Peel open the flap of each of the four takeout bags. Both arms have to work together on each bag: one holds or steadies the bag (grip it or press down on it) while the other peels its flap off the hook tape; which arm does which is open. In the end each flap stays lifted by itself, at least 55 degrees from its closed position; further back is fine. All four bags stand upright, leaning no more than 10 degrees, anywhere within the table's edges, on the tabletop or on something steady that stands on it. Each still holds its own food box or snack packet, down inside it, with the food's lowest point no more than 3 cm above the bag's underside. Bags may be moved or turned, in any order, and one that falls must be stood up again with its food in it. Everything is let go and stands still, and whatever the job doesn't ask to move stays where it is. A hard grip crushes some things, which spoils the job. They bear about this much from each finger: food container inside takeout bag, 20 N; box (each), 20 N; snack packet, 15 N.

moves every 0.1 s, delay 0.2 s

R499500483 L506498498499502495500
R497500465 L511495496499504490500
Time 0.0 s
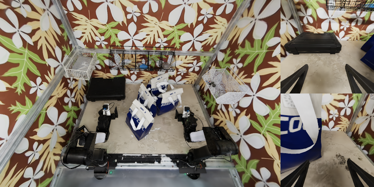C552 R592700366508524597599490495094 L441694367498518598600498502094

R485494468500499501500 L519491494498507483500
R473487484500498502500 L526488492497509478500
R464487496499497504500 L530489491495511475500
R464491497496499505500 L531489490493512473500
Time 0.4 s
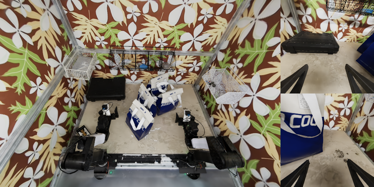C552 R587698358504521598599490498094 L444691365504517598599487499094

R464488494497499505500 L531487490492512473500
R464485491499499506500 L532485489492512472500
R466483486500498507500 L533483487491512472500
R467483482501498507500 L532482485490512472500
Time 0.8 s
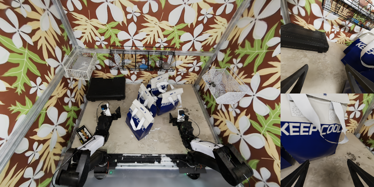C552 R574695356495522597600493507094 L451687362516518597593465491094

R469481477502497508500 L531479483490512473500
R471479475504496509500 L530477481489513473500
R475479473504496509500 L530476479489513473500
R477481471504495509500 L530475477488513474500
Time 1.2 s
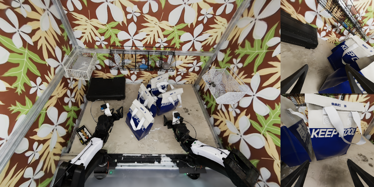C552 R558689347481519596598500519094 L461680357533518593578439484094

R480484470504495508500 L530474475487513474500
R482487469503495507500 L529472474487513475500
R484490469502496505500 L528472473486513475500
R484490470502496505500 L528472472486513475500
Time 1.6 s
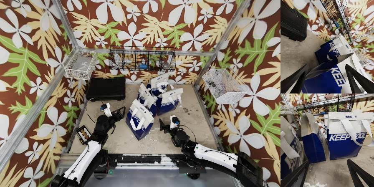C552 R549683338470512595595507530094 L469673351546516587561422482094

R482489471502495505500 L529473472486513475500
R480487471503495506500 L530472472486513476500
R475482472503494508500 L531472473486513476500
R471477474502494509500 L531472475486512476500
